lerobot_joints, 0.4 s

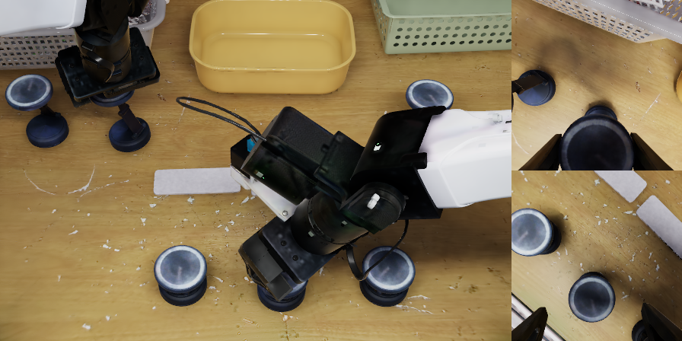R joints 65 78 46 -33 9 20, 147 -41 88, 30 30 -91, 69 -72 -1, 88. L joints -25 105 76 -42 -17 -47, 391 180 93, 40 14 -91, 41 -91 4, 61. Camera -258 -1 726, 63 -1 -78, -1 -100 0
{"right_j1.pos": 64.9, "right_j2.pos": 78.4, "right_j3.pos": 45.6, "right_j4.pos": -33.3, "right_j5.pos": 8.7, "right_j6.pos": 19.7, "right_grip.pos": 99, "left_j1.pos": -25.0, "left_j2.pos": 105.2, "left_j3.pos": 75.8, "left_j4.pos": -41.8, "left_j5.pos": -16.5, "left_j6.pos": -46.6, "left_grip.pos": 69}

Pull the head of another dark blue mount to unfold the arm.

{"right_j1.pos": 65.5, "right_j2.pos": 78.4, "right_j3.pos": 46.5, "right_j4.pos": -35.4, "right_j5.pos": 9.3, "right_j6.pos": 19.7, "right_grip.pos": 100, "left_j1.pos": -25.0, "left_j2.pos": 105.5, "left_j3.pos": 75.8, "left_j4.pos": -44.1, "left_j5.pos": -17.8, "left_j6.pos": -45.6, "left_grip.pos": 23}
